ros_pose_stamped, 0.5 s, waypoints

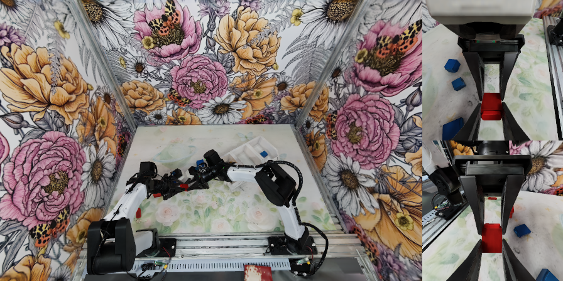R 244 159 98, -33 88 -35, 94 35 -2, 31. L 234 188 113, 27 -76 -59, -94 -34 1, 31. Camera -136 54 887, 65 -1 -76, -2 -100 0
right_pose: {position: {x: 0.2443, y: 0.1592, z: 0.0982}, orientation: {x: -0.473, y: -0.672, z: -0.320, w: 0.472}}
right_gripper: {position: 0.0308}
left_pose: {position: {x: 0.2341, y: 0.1876, z: 0.1127}, orientation: {x: 0.731, y: -0.510, z: 0.368, w: 0.266}}
left_gripper: {position: 0.0307}

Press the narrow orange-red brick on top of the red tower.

right_pose: {position: {x: 0.2473, y: 0.1490, z: 0.1029}, orientation: {x: -0.474, y: -0.673, z: -0.318, w: 0.471}}
right_gripper: {position: 0.0497}
left_pose: {position: {x: 0.2325, y: 0.1927, z: 0.1179}, orientation: {x: 0.730, y: -0.512, z: 0.368, w: 0.266}}
left_gripper: {position: 0.0206}
